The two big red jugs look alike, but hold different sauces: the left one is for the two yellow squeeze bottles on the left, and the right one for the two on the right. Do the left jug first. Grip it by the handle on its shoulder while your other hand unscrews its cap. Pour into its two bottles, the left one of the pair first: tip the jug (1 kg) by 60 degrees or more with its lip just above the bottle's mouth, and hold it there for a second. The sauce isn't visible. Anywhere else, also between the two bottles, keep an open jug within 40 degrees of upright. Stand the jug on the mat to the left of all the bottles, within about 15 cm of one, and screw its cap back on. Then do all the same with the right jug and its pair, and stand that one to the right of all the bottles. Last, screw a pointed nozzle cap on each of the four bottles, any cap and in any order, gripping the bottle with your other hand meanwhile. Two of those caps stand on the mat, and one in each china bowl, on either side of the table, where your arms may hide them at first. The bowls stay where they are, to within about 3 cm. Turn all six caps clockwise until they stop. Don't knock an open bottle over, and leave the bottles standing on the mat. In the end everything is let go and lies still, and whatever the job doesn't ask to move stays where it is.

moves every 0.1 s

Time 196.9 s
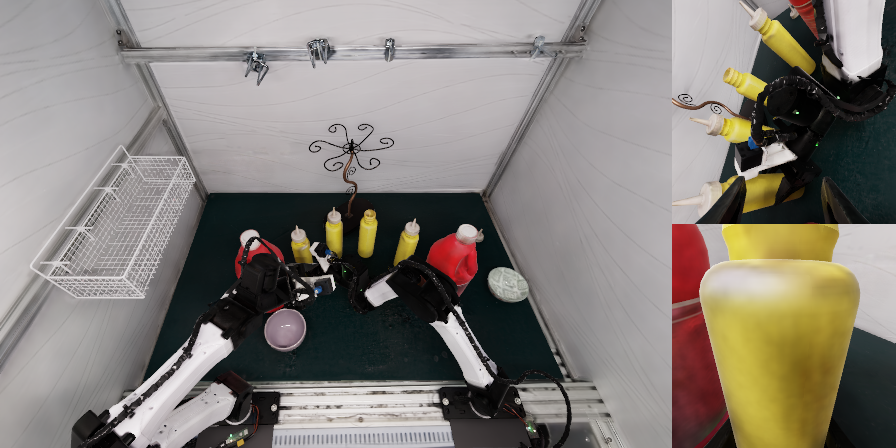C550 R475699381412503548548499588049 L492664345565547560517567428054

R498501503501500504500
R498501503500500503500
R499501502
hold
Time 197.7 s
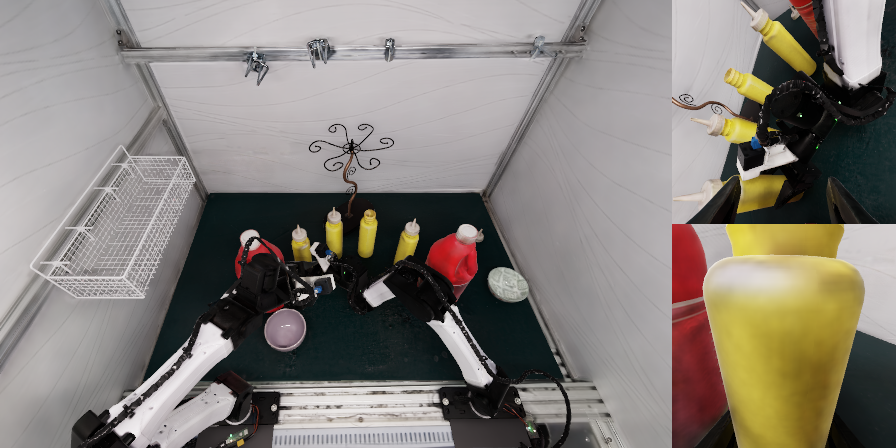C550 R475699382412501548548501588057 L492664345565547560518567428062

R500500500500500500515 L500500500500500500509
R500497500
R500496500
R500496500
R500495500
R500494500502500501500
R507492497502500502500
R514490494503500503500
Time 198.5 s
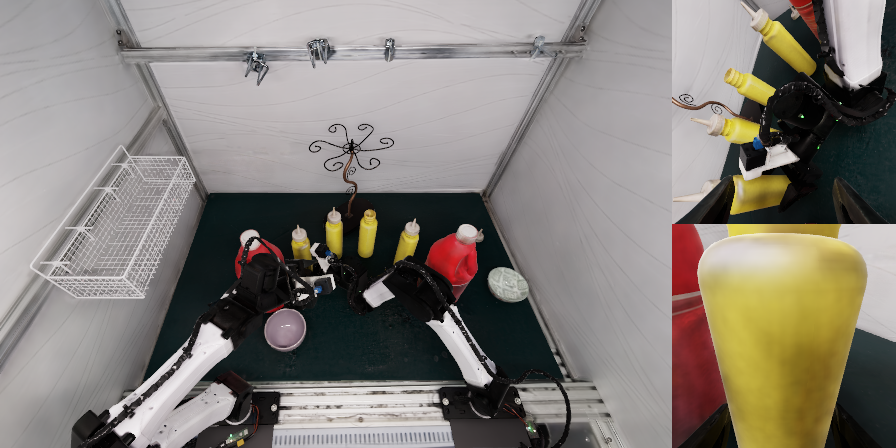C550 R475701381412501548548501588072 L492664345565547560518567428071

R526492486504500502500
R535490481504499501500
R536473483511500497500
R532455487520499495500
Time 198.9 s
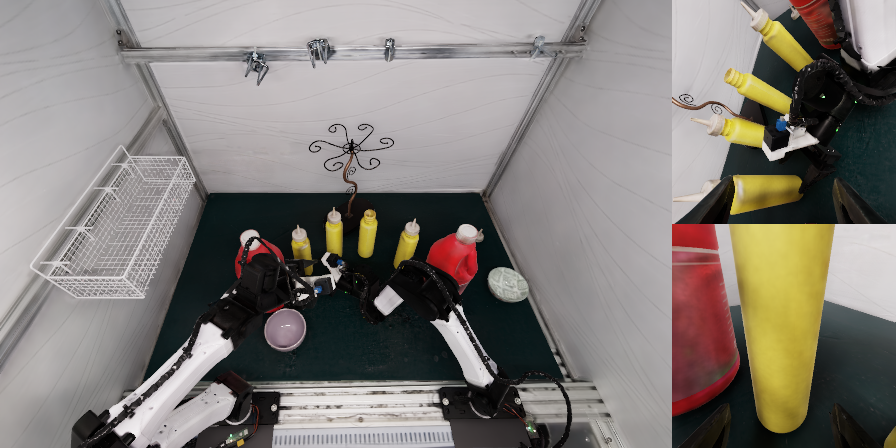C550 R486705376413507549549500587072 L492664345565547560518567428071

R519429496524499495500
R510416502525499494500
R514416507514501494500 L500498502501499499500
R522424508503503494500 L500496504501498498500
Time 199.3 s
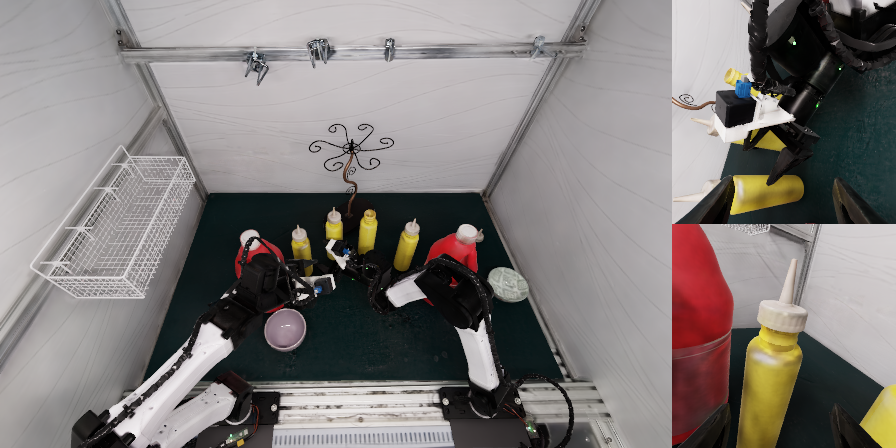C550 R490680377413498550549482585072 L492664345565546560518567428071

R538441515489506493500 L504494513502493494500
R549456520479508492500 L509494521503488490500
R559474525471510492500 L518504534502481483500
R563486526466512492500 L525513543501475477500
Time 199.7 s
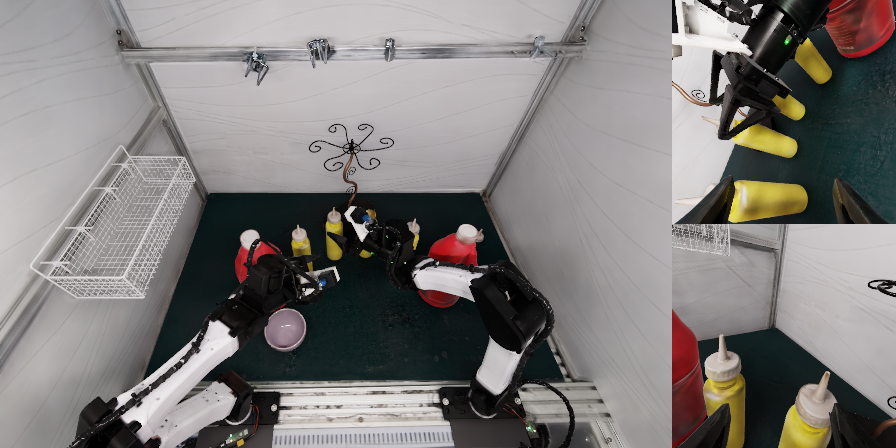C550 R506660386419507559558490581072 L496665350564539566531565431071

R566499524463513492500 L528520547500471473500
R567506521462514492500 L528519548500469471500
R570510518461515493500 L525512545503468469500
R571511515461517494500 L523505544505468467500
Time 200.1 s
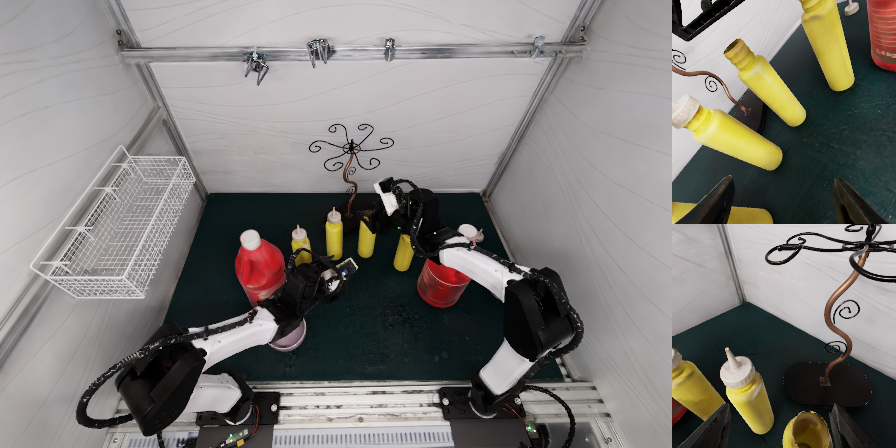C550 R528657398433532567572511568072 L507680362553535578558552437071

R572513511461519496500 L520505540506469466500
R572516508461520496500 L518507538506471465500
R573525506461521496500 L520502538509472464500
R575535507461522496500 L522497538511474462500
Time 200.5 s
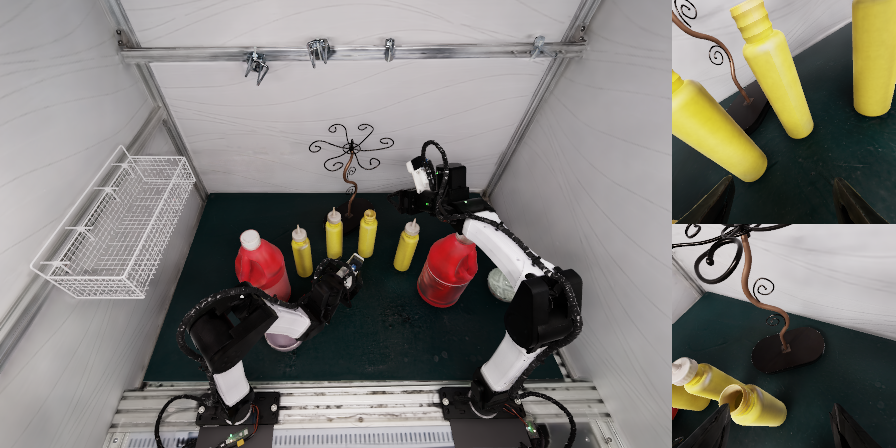C550 R551654407449553568586527544072 L514692371539524589583534455071

R578546504462522494500 L524497537512478461500
R580548502464522493500 L524501535512481461500
R580548500469520491500 L522506536511488467500
R580547498472518490500 L520510537510493474500
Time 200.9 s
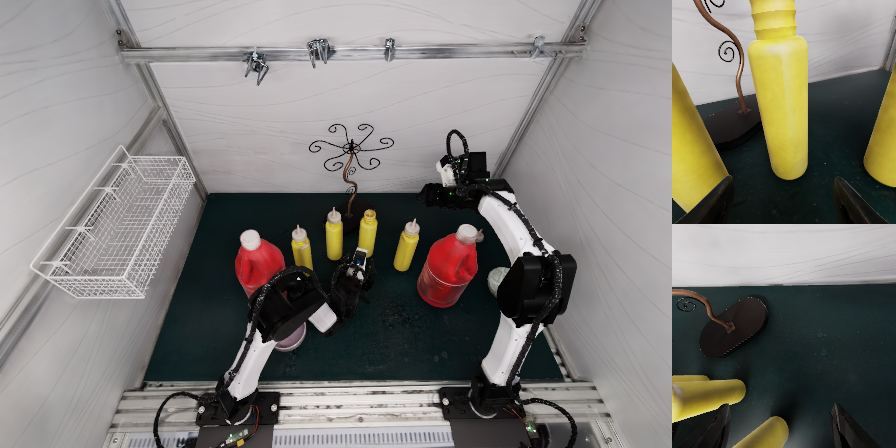C550 R577666413468574559595530513072 L524698382530506595595509470071

R580548496475515488500 L512505532507496484500
R580548496476513487500 L506502528505496492500
R580550495478510486500 L500499518503497496500
R579550495480509485500 L500502510
